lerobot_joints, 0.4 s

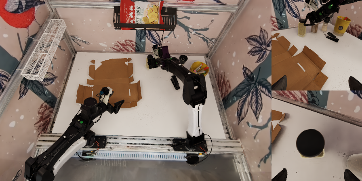R joints 21 126 103 -22 -3 0, 556 -91 110, 64 29 -71, 38 -92 -3, 80. L joints -29 29 15 1 14 -6, 218 140 184, 71 -66 -23, -64 -75 17, 90. Camera -160 29 929, 50 1 -87, 3 -100 1
{"right_j1.pos": 20.9, "right_j2.pos": 126.4, "right_j3.pos": 103.4, "right_j4.pos": -21.7, "right_j5.pos": -2.7, "right_j6.pos": -0.4, "right_grip.pos": 88, "left_j1.pos": -29.1, "left_j2.pos": 28.6, "left_j3.pos": 14.6, "left_j4.pos": 1.2, "left_j5.pos": 14.2, "left_j6.pos": -6.3, "left_grip.pos": 99}

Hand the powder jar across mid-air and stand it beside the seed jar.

{"right_j1.pos": 20.0, "right_j2.pos": 122.1, "right_j3.pos": 102.4, "right_j4.pos": -22.0, "right_j5.pos": -1.5, "right_j6.pos": -1.3, "right_grip.pos": 88, "left_j1.pos": -29.1, "left_j2.pos": 28.6, "left_j3.pos": 14.6, "left_j4.pos": 1.2, "left_j5.pos": 14.2, "left_j6.pos": -6.3, "left_grip.pos": 100}
